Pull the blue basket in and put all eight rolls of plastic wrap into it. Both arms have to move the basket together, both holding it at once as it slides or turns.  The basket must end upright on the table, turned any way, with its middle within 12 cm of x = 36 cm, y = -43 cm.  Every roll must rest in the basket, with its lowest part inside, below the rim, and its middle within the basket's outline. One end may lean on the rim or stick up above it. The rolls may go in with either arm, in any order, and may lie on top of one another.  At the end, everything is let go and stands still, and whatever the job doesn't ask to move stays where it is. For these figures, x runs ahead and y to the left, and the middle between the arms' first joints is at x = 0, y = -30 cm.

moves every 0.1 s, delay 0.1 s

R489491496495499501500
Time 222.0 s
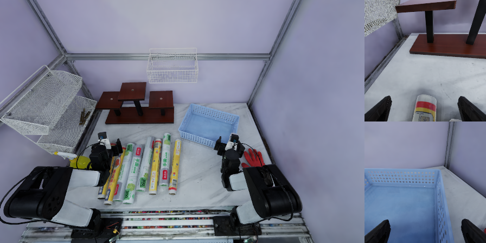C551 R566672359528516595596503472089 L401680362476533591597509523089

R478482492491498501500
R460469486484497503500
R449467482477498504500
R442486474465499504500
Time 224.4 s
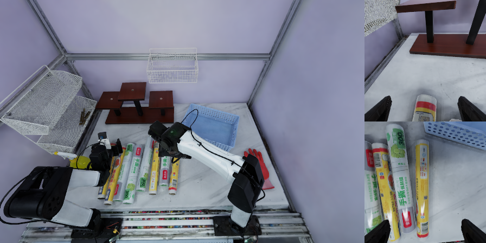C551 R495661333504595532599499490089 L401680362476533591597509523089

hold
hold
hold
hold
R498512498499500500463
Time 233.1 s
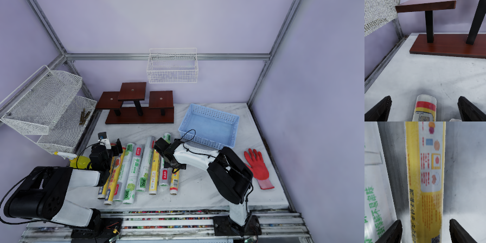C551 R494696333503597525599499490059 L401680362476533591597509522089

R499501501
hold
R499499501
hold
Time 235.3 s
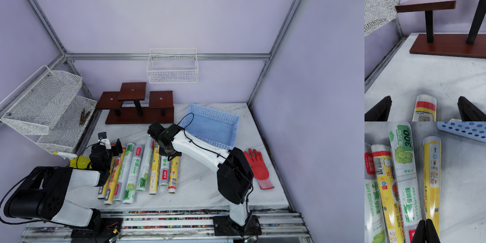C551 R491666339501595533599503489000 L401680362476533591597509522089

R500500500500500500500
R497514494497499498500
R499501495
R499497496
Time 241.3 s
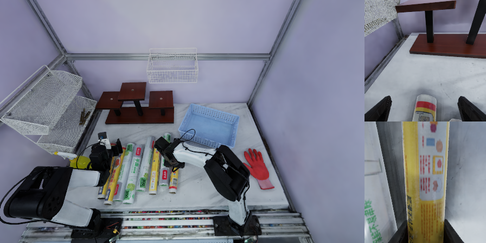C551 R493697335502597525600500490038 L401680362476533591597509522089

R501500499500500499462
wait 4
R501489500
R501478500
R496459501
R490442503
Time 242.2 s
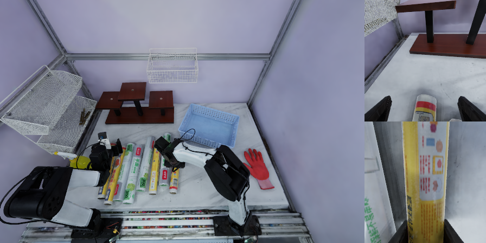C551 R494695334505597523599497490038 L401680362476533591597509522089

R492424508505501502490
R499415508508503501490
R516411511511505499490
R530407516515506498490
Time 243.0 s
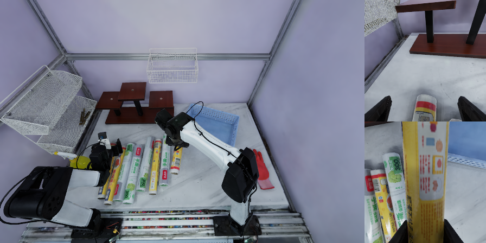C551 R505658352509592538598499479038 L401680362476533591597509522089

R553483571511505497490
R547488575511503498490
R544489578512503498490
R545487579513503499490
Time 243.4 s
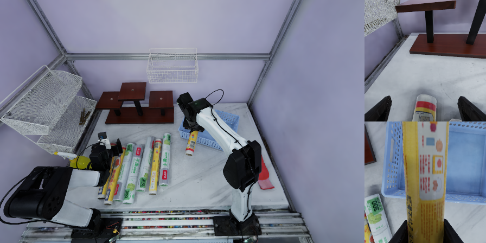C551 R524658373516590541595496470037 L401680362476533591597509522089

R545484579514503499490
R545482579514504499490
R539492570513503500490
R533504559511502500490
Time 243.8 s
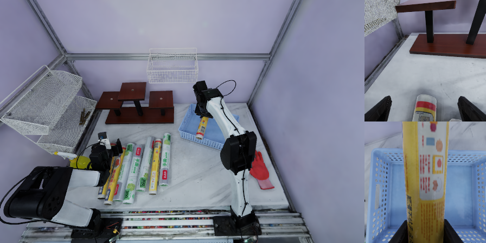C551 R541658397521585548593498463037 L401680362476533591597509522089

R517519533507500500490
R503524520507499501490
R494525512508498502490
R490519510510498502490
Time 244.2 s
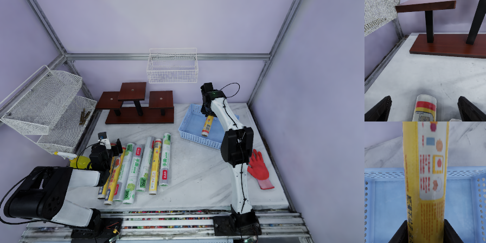C551 R548675401525587542592492461037 L401680362476533591597509522089

R489501514514498503490
R488488517517498504490
R488489513514498505490
R489495511511498504490
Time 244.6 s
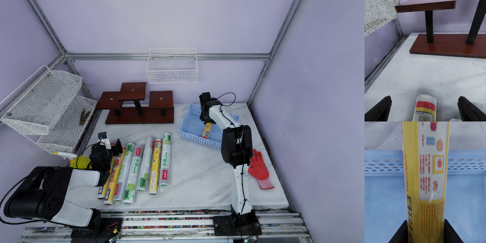C551 R548683401525586545592493461038 L401680362476533591597509522089

R490493509509498504490
R490491507507498503490
R490490504504498503490
R491489502503498503490
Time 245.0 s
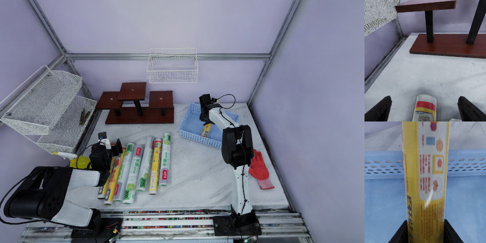C551 R548684403525583550592496460038 L401680362476533591597509522089

R491489502503498503490
R491489502503498503490
R491490502503498503490
R492490502503498503490
R495490502503499502490
R499490502503500501490
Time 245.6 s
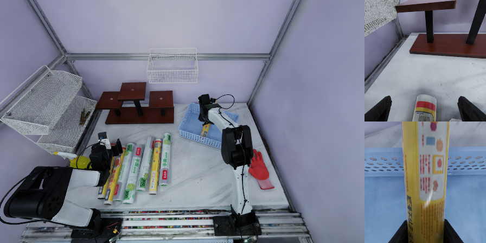C551 R545684403522583551592498462038 L401680362476533591597509522089

R501490502503501501490
R502490503503501500490
R502492503
R502494503
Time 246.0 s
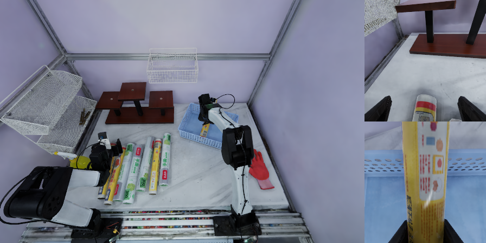C551 R545682403521583552593500463038 L401680362476533591597509522089

R502497503
R502498502
R502499502
R502499502
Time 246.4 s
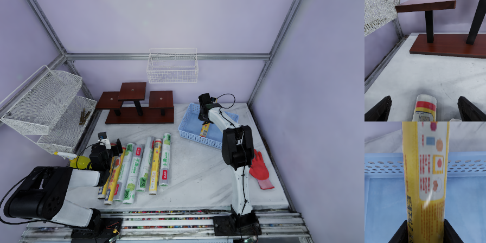C551 R545682403521583552593500463038 L401680362476533591597509522089

R502499501
R502499501
hold
hold
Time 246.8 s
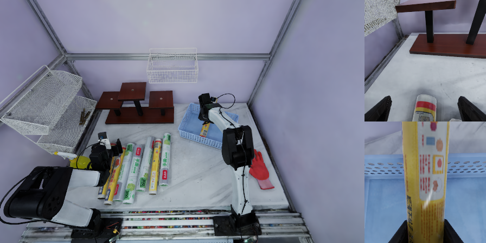C551 R545682404522582553593500462038 L401680362476533591597509522089

hold
hold
R500496500500500500514 L510490502498502500460
R499493499500500500509 L520481505496503500460
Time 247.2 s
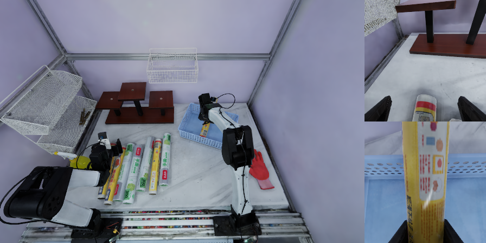C551 R545681404522582553593499462038 L401680362476534591597509522080

R499484496500500500508 L538466510494506499471
R498476493 L549456514492507499492
R500467485 L558465513487508499500
R502461479497500501500 L562480510481508500500
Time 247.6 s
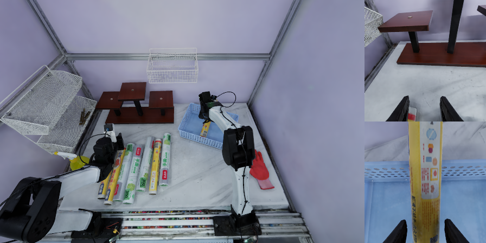C551 R545677404522581554592500462046 L415667367486534593599508512043

R512467466493499502500 L565499508477509501500
R521474457490499503500 L566509507476509502500
R530489447486499503500 L567519508475509503500
R537503441483499504500 L567521508476509503500
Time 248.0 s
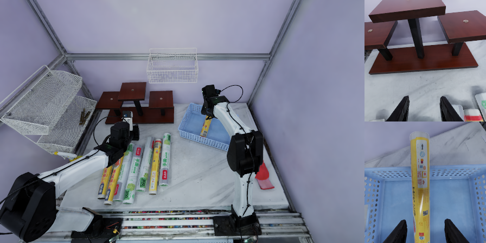C551 R549659395521581556592503461046 L443659374501549587600508494043

R539514440481498504500 L568517509478509502500
R535518440481496504500 L569514509479510501500
R531518441482495505500 L571513509479511501500
R530517442483494505500 L572513508479512501500
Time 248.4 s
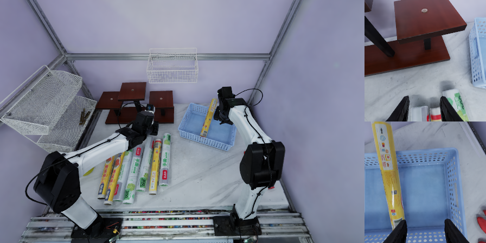C551 R563658378520587545591501459046 L468661380511563577598507481043

R527516446484494506500 L569515506479512501500
R524516450485494506500 L566516503479512502500
R516517458486494506500 L552517499481510502500
R510518464487494505500 L540518496483508503500
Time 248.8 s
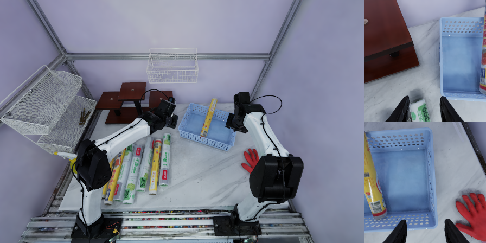C551 R573658366517590540591501458046 L490660386521571567595502468043

R502517475489495505500 L518518491486504504500
R497517483490495504500 L504516490489502504500
R495516488492496504500 L496515489492500504500
R495515489492496504500 L497510492495500503500
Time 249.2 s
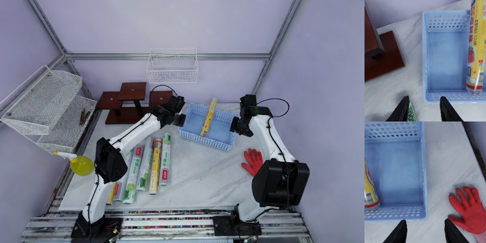C551 R575658361515592536592500460046 L498663385523578558593500463043

R496515489492497504500 L498507496496499501500
R496515489492497503500 L499506497497499501500
R497514491493498503500 L500505498
R498512494495499502500 L501504499
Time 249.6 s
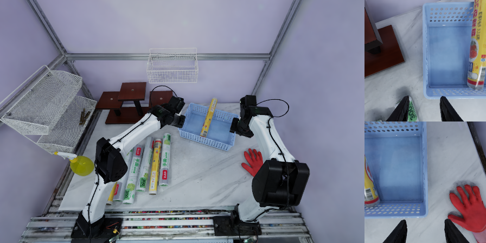C551 R575660359513593533593500462046 L497664384522580556593500464043

R499508497497500501500 L501503500
R500506499 L501502500
R500504501
R500503501
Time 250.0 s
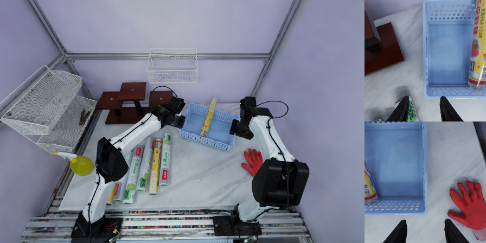C551 R574661358512594531593501463046 L497665384521581555593500464043

R500502501
hold
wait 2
R503512508500500500493 L502510510
R507524515500499500493 L505520518
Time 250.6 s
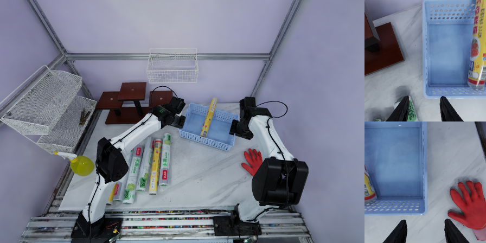C551 R574662358512595530593500463043 L498665384521581555593500464043

R509537521 L508531526500499500500
R511541524 L509538528
R509536523503499500500 L506536527
R507530523505499500500 L503530525
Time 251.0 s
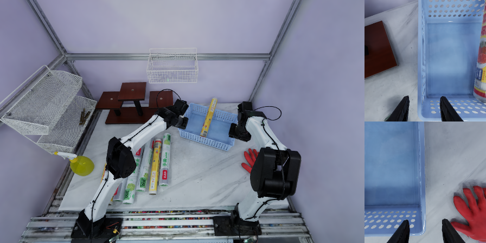C551 R577677362511596526593499462040 L502678390520582554593500464043

R505525521506499499500 L502522524
R505525520506499499500 L503518523503500498500
R504515516505499499500 L502511517503500498500
R504506512504499499500 L500505511
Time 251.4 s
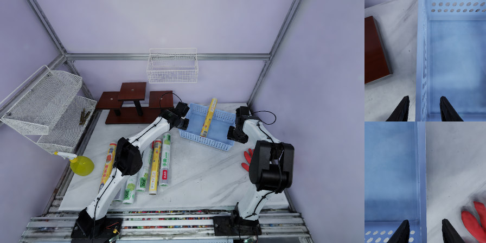C551 R578686365511596527593500463040 L503686395520581554594500465043

R503498509504500500500 L498499508
R503496507504500500500 L498496507
R502497505 L498496507
R502497504 L498497506
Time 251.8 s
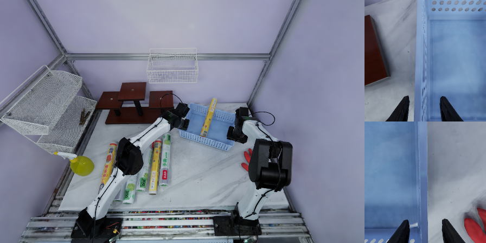C551 R578686367511595529593500463040 L503686396521581555594500465043

R501497503 L497498505
R501498502 L498498504
R500498501 L499499502
hold
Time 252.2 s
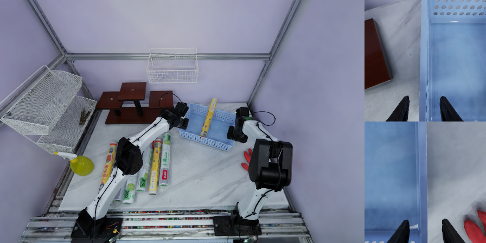C551 R579686367511595530593501463040 L502686397521580556594499465043

hold
hold
hold
hold
R500499500500500500460 L501500499500500501460
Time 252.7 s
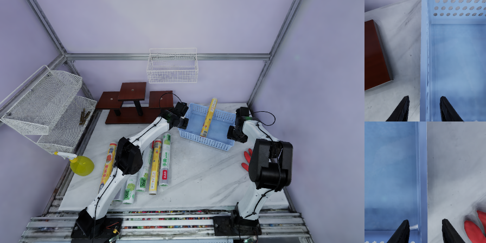C551 R579686367511595531593501463040 L503686397521580556594500465043

R500498500500500500460 L501500499500500501460
R500498500500500500483 L500500499500500501479
R502499499499500497494 L499502499500500502494
R503499498499500496494 L499502499500500502494
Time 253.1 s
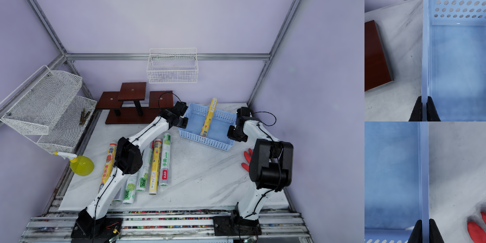C551 R578686368508594532593505463006 L502685398522580556594498466007

R504498498499500496494 L499502499500500502494
R505499490499498496494 L498502485500498502494
R506499483499496496494 L497503471500496502494
R507500472499492497494 L495503452500493502494
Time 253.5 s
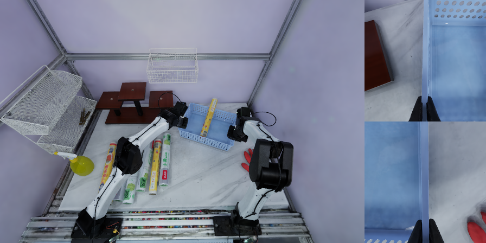C551 R578686367508594532593505463006 L502685397522579556594497466007

R507501465498489497494 L496503439499490503494
R508500465499487496494 L496503432500488503494
R507501465499486496494 L495503430500488503494
R505501467500485497494 L492503428499487504494
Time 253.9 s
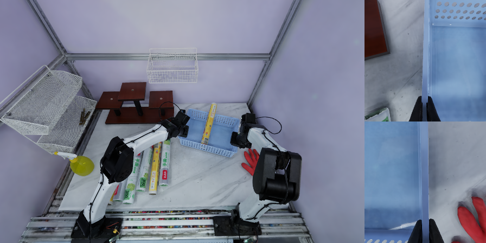C551 R580686356506595532595504470006 L502685380518579558597497474007

R504502467500485497494 L490504428499486504494
R502502468500484497494 L490504427499486504494
R500501469500484497494 L489504425499485504494
R499501471500484497494 L489504427499486504494
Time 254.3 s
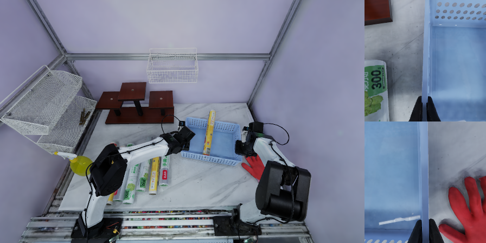C551 R581686345502595532598504480006 L501685360511579560599497485007

R498501472501484497494 L489504430499486504494
R496501476501485498494 L489504438498488503494
R495501480501487498494 L489503446498489503494
R494501489501489499494 L489503463498492503494
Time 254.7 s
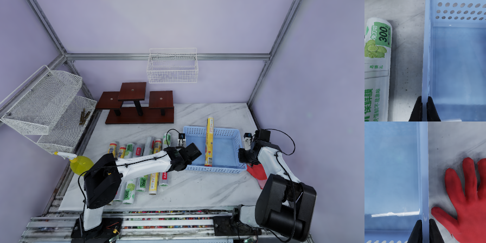C551 R582686335500595533600503491007 L501685342503579562600499496007

R493500496501492499494 L489503477498494503494
R493500500501494500494 L489503486498497502494
R493500501501495500494 L490503489498498502494
R493500501501495500494 L491503490499498502494
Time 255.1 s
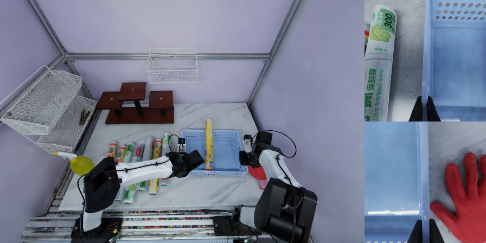C551 R582686333500595533600502494007 L501685337501579562600499500007

R493500501501495500494 L490503490498498502494
R494501500501496500494 L491502492
R495501500500497500494 L493502494
R497500501 L495502497
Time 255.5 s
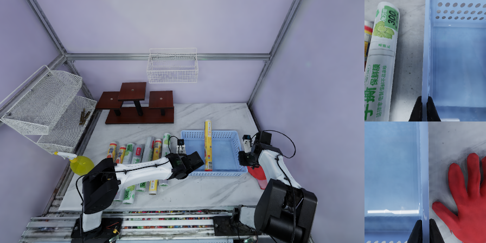C551 R581686333499594533600502497007 L500685335499579562600499502007

R498500502 L496502498
L497502499
L498502500
L498502500
L498502500
L498502500
L498502500
L499502499
L499502499
L499502498
L499502499
R500500501501499500535 L500501498499501501535
R500500501501499500535 L500501498499501501535
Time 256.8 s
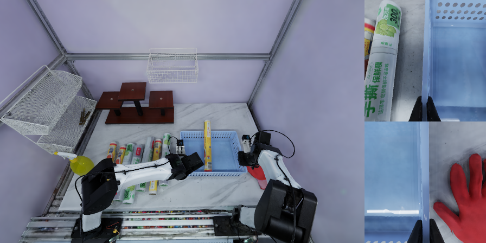C551 R581686333500594533600500500016 L499685334499579561600501502016

R501500500501502502525 L501500500500500500525
R503500498500506503500 L505496505503499497500
R502486496499506504500 L507481504504498495500
R501471494499506504500 L507467501504498495500
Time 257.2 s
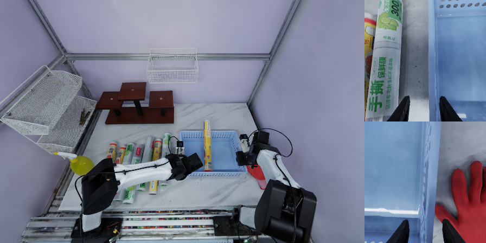C551 R580686334500594533600499504041 L497687332496581558600505500041

R494450494500505503500 L501448498504498495500
R487435496501505503500 L496430496504498495500
R463440496500504503500 L471427496502497494500
R441452494497504504500 L449432497499496494500
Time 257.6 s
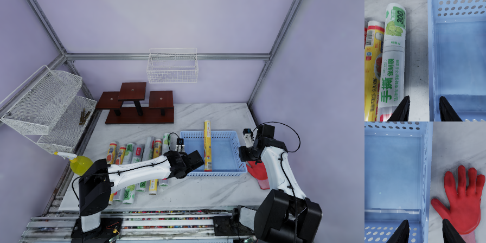C551 R579671335501593537600498503041 L497677332496581558600505499041

R424472492495505504500 L428451497496496496500
R423483493494509503500 L418469499494496498500
R427490497496512502500 L417486497493497499500
R430493502497514501500 L422493496493499499500
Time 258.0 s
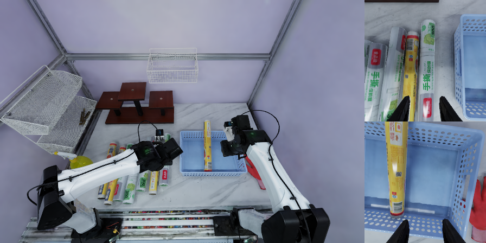C551 R549661336495594534599500513041 L470662331495585553600503505041

R431497506498515501500 L425495497493500497500
R430498508499515501500 L427494498494501497500
R429497510500515501500 L428495498494502497500
R428497511501514501500 L430496497494503497500
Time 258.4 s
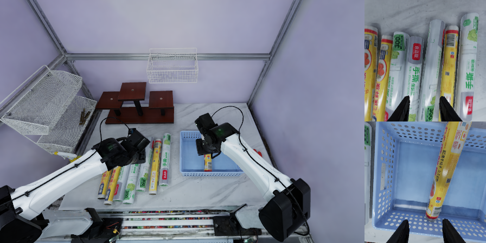C551 R525661337496595532599500512041 L446662330493589545599503510041

R428497511501514500500 L430497497494504497500
R428498510501513500500 L430498497494505497500
R431498509501512499500 L434498497495506497500
R435499508500511499500 L438498498496508497500
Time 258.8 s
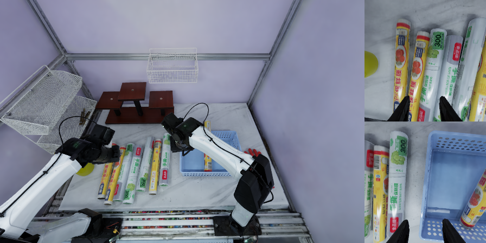C551 R498661341496594533600501509041 L418663329492593536599502517041

R450500506500510498500 L452497499497509498500
R463501505499509498500 L464496501499509498500
R487502501499508497500 L483495505501509499500
R501501501499508496500 L495492509503507499500
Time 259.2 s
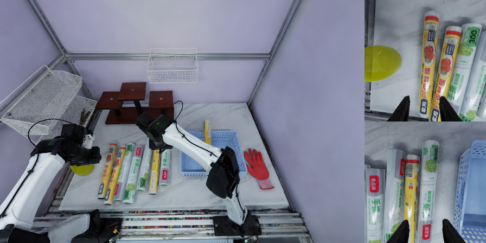C551 R476661344495594534600503505041 L400665326495596528599501515041

R509502499499507496500 L501489511505505499500
R507501501500506497500 L500488511506502500500
R505502501500505498500 L499488511506501500500
R505503502500505498500 L499489510506500500500
